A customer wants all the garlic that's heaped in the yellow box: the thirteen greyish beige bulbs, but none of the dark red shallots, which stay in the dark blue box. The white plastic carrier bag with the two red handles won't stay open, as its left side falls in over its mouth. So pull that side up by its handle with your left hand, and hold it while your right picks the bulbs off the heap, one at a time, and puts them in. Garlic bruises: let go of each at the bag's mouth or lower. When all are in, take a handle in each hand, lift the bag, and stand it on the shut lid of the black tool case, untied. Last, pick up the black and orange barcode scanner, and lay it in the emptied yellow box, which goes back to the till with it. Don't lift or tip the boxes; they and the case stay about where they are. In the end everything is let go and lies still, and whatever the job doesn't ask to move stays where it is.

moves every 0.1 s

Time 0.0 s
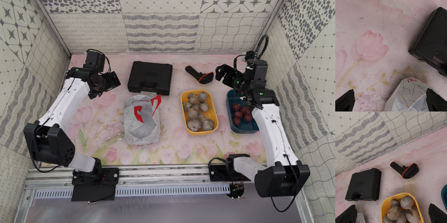C561 R559661391479551584588546494093 L428686387497588548588480542093

R491506493493496496500 L504497489504502497495
R482511486485492491500 L507494477509504494495
R476515480479488487500 L513486457513505492492
R474515477477486484500 L519474447517506490494
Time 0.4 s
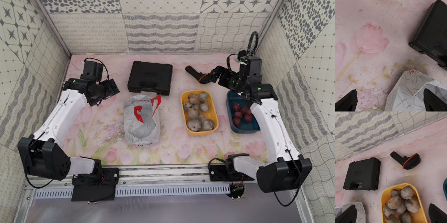C561 R554664389476560576591542495093 L429687379501586551588475540086

R477519472475487483494 L524470442518506490492
R479523470473487482494 L523474441516505489495
R480523468472487481494 L522480440514504490492
R482523468472487481500 L519485438512502491495
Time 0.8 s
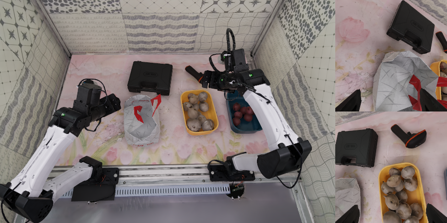C561 R543669382477581553597525503086 L441676357520570568588456520076

R483522467473486481500 L527497445511501492492
R484521466473486481500 L532505455511498492495
R484520465473487481500 L528515478510494493492
R484518465474487482500 L520514497513489492495
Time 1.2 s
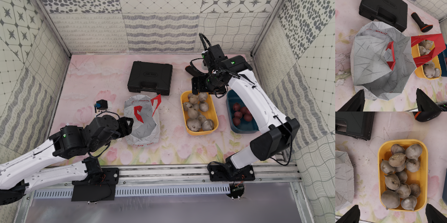C561 R534676375485595528598511513085 L456680340535562570586449502066

R489515469481491486494 L508505513512485492492
R495511474488495490494 L509497514510488492495
R502505481494499494500 L506490512507491494500
R505501488496501495500 L503492508505494496500
